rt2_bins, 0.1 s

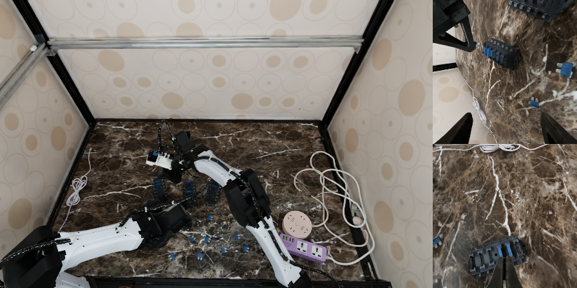R 412 137 82, -2 76 -65, 100 -3 -7, 4. L 260 135 101, 70 27 -66, -58 -33 -75, 75. Camera -100 -74 929, 62 -1 -79, -2 -100 -1

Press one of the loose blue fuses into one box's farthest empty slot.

0 127 128 126 128 128 128 255 135 128 125 100 121 154 50
